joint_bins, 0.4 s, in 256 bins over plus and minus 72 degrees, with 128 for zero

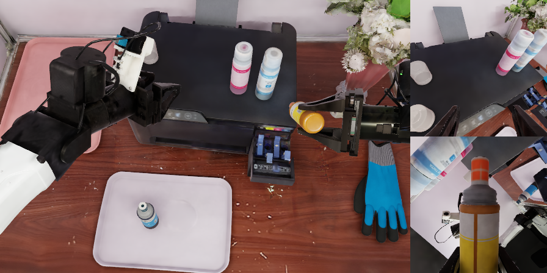R joints -5 83 74 -57 -73 67, 308 -180 290, 24 93 -27, -70 -3 -71, 36. L joints -25 81 72 -18 15 -4, 382 78 292, 66 -60 -45, -59 -79 19, 60. Camera -4 1 830, 46 -1 -89, -1 -100 0

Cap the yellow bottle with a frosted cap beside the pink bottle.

128 128 128 129 128 185 53 133 132 130 120 115 132 162
